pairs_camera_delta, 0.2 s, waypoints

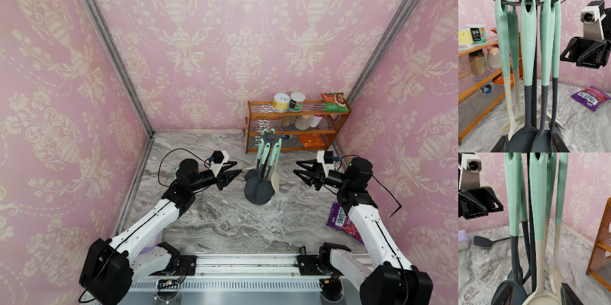R 255 56 701, -90 -30 31, 43 -70 57, 41. L 26 56 700, 90 -30 31, 43 70 -58, 37. Camera 877, -1 -63 -78

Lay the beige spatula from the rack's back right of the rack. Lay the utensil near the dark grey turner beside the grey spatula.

R: position x=-38 y=-12 z=+21 rotation rx=-0.3 ry=+0.4 rz=+0.1 grip=-9 | L: position x=+48 y=-14 z=+24 rotation rx=+3.2 ry=+2.8 rz=-2.2 grip=-16
